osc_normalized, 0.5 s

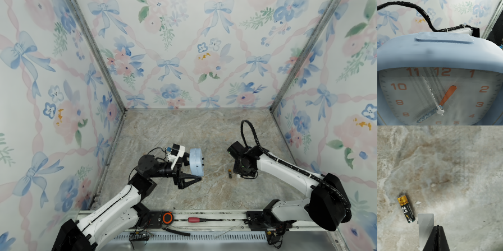R 209 -209 84, 19 -17 -97, -35 -93 10, 0. L 126 41 307, -3 -99 12, -94 6 35, 90. Camera -122 73 875, 63 0 -77, 0 -100 0

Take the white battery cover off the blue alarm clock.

[-0.019, -0.123, -0.190, -0.193, 0.099, 0.079, 1.00, 0.000, 0.000, 0.000, 0.000, 0.000, 0.000, -0.06]
